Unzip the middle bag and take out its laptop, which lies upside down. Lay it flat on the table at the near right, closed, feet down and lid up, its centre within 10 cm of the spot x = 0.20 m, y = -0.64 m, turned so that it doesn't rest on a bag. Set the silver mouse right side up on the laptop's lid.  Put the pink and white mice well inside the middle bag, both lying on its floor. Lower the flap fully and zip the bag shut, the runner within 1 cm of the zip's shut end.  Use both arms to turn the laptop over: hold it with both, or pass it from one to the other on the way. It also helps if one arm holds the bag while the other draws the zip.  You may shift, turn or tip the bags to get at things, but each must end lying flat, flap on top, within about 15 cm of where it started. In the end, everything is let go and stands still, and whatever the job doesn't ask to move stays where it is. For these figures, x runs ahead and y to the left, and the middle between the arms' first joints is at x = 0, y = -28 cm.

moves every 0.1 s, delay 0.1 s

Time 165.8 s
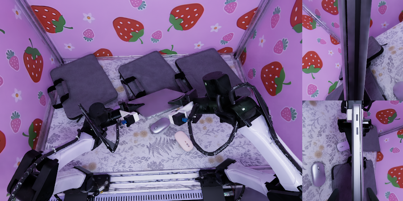C561 R517651326421557524471432567036 L489671339593503537526568431013

R500498501501500501482
R500499500500500500490
hold
hold
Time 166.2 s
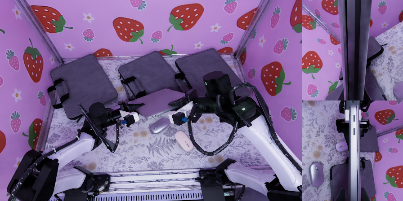C561 R516650327421556525472431566018 L489671339593503537526568431013

hold
R500499500500500500481
R500499500500500500481
R500500499500500500487
R500500499500499500487
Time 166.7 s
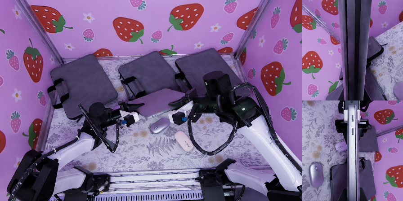C561 R516650327421556525472431567014 L489671339593503537526568431013

R500500499500499500487
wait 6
L500500499500500500540
L500500500500500500540
L499502500499500500540
R499494500503500501490 L498511499495499502523
R499492501504500502490 L499513499494499502517
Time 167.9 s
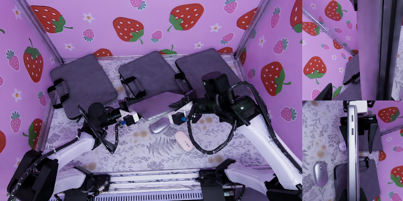C561 R517653326422559523471434570014 L490667338593498536526571435062

R498490503505500503490 L499516500493499503507
R498489504506500503490 L499516500493499503500
R498490504506500503490 L499516500493499503500
R498490504506500503490 L499516500493499503500
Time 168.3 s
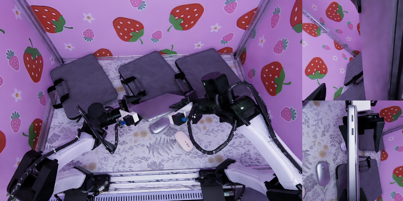C561 R517653326423560522470435570014 L490666338593498536527571435074

R498490504506500503490 L499516500494499503500
R498489503506500503490 L499514499494500503500
R498488503505500503490 L499513499495500502500
R498488503505500503490 L500511498496501502500
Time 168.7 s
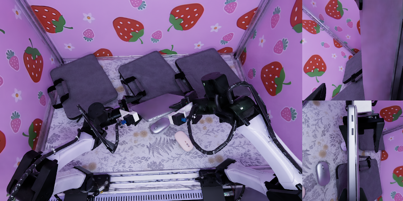C561 R517654326423560522470435570014 L490668339593500537527570434074

R497490504505500503490 L500509498497501501500
R497491503504499502490 L500506498
R498493503503500502490 L500504498
R499496501 L501502499
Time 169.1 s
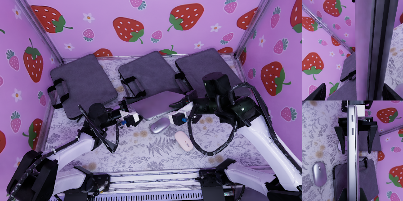C561 R517652326422557524471432568014 L489670338593501537526568432074

R499497501
R500498500
hold
hold
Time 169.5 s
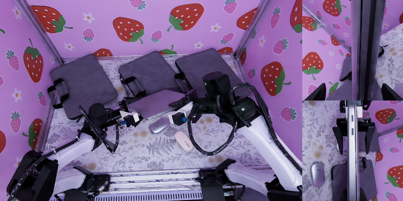C561 R516651327421556524472431567014 L489670338593502537526568431074

hold
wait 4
L494499498
L488499495
L473499489
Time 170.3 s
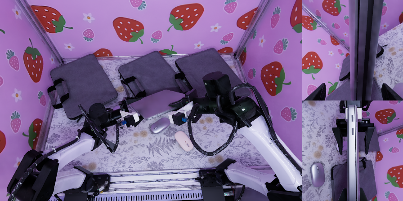C561 R516651327421556525472431567014 L489671338593502537526567431074

L461496483
L456496480499500500500
L458500479496500501500
R502497504502504499490 L466508483488498503500
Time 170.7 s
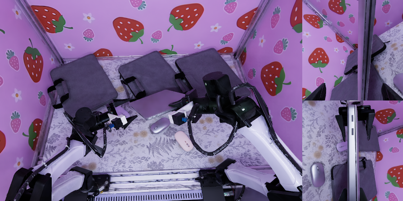C561 R516651327421556525472431567014 L476669335591500542530569434074

R503495508505508499490 L471514487482496503500
R507490515509516499490 L474519492475492504500
R510485522513523499490 L474522496471489504500
R513485527514528499490 L473520498469487504500
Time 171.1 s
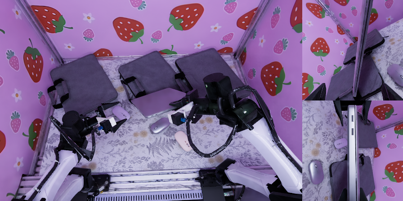C561 R517649327424556532476429566014 L466670332587507548535561428074

R515489531514531498490 L471517500469485504500
R518496532512533497490 L469517500469484504505
R521500531511534496490 L469519498469483505505
R525502529510534495490 L469519496469483505500
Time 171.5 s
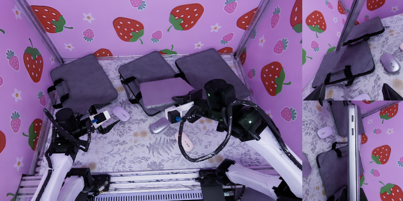C561 R519645331434551554489422561014 L457673333579523557545540421077

R528501527511534495490 L469518495470484505500
R532502525512533494490 L469518495470484505500
R535503522513533493490 L469517494471484505500
R544509518514534491490 L470519493471484505500
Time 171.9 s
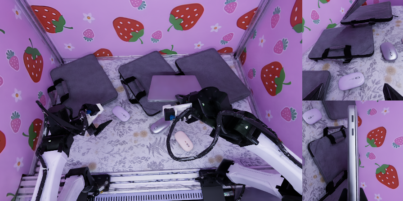C561 R523647333450550570498418557014 L447676333567542561559520422078

R552513515514536489490 L470516492472485506500
R563520511515537486490 L476513492477488505505
R571523507515537484490 L482508492483491504505
R575525504516537483490 L490505491489495503500
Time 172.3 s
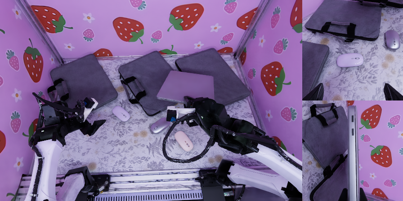C561 R533652334469545584505413549014 L438681334557559557570502429082

R577524501516537482490 L495502492494497502500
R574523498515536481490 L497498495497499501500
R572522495514535480490 L498496496
R568520490513534480490 L499495497
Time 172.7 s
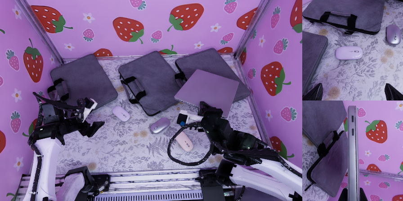C561 R549659332492537593508408537014 L437684332554564554572498431083

R567519486512533479490 L499495498
R563514483511532478490 L499495499
R561511480510530476490 L499497499
R556507481509527474490
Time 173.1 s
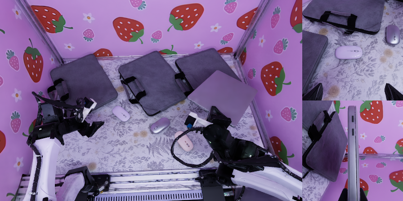C561 R561663329510528595515405527014 L437683332554565554573497431083

R552503481510524472490
R547499484510521472490
R543495485510518471490
R538490488511515472490
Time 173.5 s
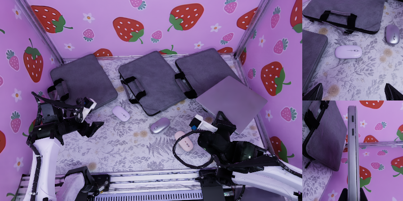C561 R567667325520528594519405524014 L437683331554565554573497431083

R535485490511513472490
R529484493511511477490
R523483496510509482490
R519483498510507484490
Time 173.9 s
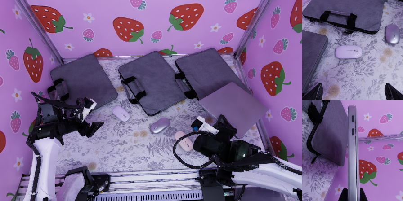C561 R569671323524531592525406525014 L437682331554565554573497431083

R516485499508506485490
R515487499506505485490
R514488499505505485490
R517488499506505481490
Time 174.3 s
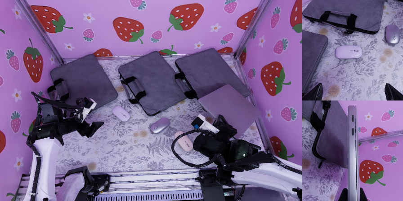C561 R567671323521534592538411524014 L437682331554565554572497431083

R520488499506505477490
R523488499507506474490
R524487499507506472490
R525487499507506472490
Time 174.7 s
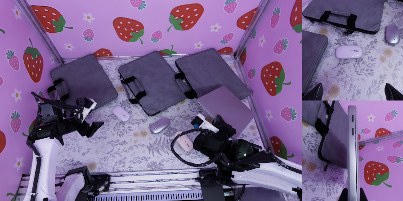C561 R565671323518536592543413526014 L437682331554565554572497431083

R525487499507506472490
R525486499507506472490
R526485499508506474490
R525484499509506476490
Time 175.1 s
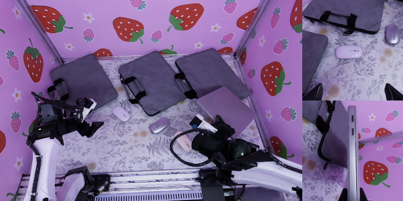C561 R565672323520537591538412528014 L437682331554565554572497431083

R524482499510505479490
R522482499510505482490
R519484500510505484490
R516486500509504488490
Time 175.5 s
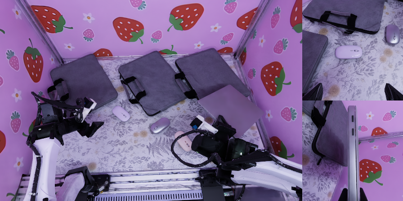C561 R568671323524534591530408526014 L437682331554565554572497431083

R512487500508504490490
R509488500507503494490
R506489501506502496490
R504491501505502498490
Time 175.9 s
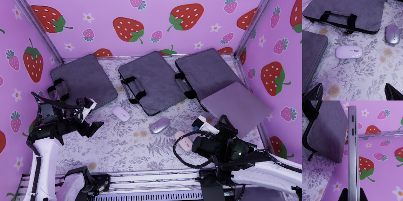C561 R570670323528528592522405522014 L437682331554565554572497431083

R502494501504501500490
R501496501503501500490
R501496501
R501497501
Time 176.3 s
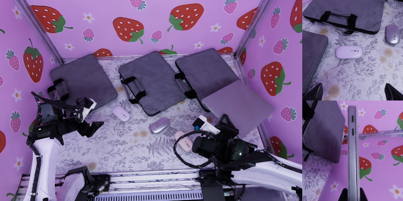C561 R571669323529526592521404520014 L437682331554565554573497431083

R501497501
R501497501
R501498500
R501498500
